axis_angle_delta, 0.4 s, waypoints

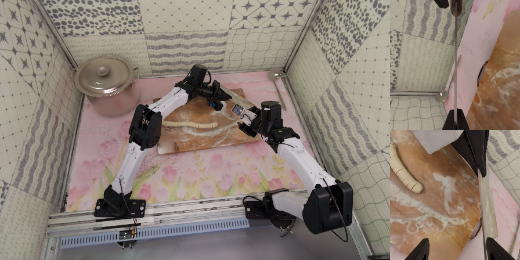R 334 -200 176, 72 32 -62, 67 -55 50, 60. L 452 -145 161, -1 -94 -33, -34 31 -89, 3. Camera -185 20 944, 51 -1 -86, 1 -100 2

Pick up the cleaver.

right position: 1.8 -0.2 0.1; rotation: -0.65 -0.74 -0.15 22.7; gripper: 6.0
left position: 0.0 0.0 0.4; rotation: -0.81 -0.16 0.56 0.6; gripper: 0.0
